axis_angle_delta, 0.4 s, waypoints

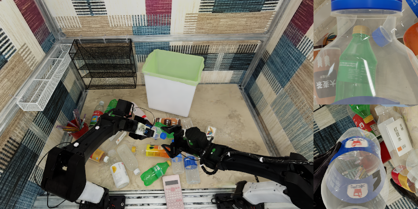R 237 23 187, 53 76 -38, -55 -3 -83, 88. L 289 89 160, 14 -73 -66, -79 32 -52, 50. Camera -119 49 868, 63 0 -78, -2 -100 -2

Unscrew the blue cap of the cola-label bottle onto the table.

right position: 0.3 0.1 0.2; rotation: -0.09 -1.00 0.00 0.5; gripper: 2.8
left position: 0.0 0.0 0.0; gripper: 4.3
